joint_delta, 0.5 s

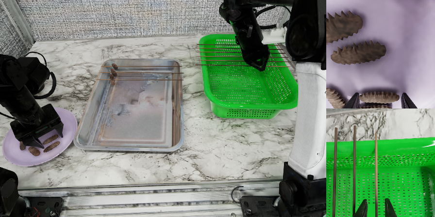R joints 9 122 104 -77 32 105, 402 -334 108, -1 -54 -84, -99 9 -5, 19. L joints -3 79 38 -49 0 -44, 191 293 18, -1 -1 -100, 65 -76 0, 50. Camera -124 -39 500, 66 2 -75, 0 -100 -2

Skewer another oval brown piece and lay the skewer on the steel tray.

R500507499503499494495 L500500500500500500492
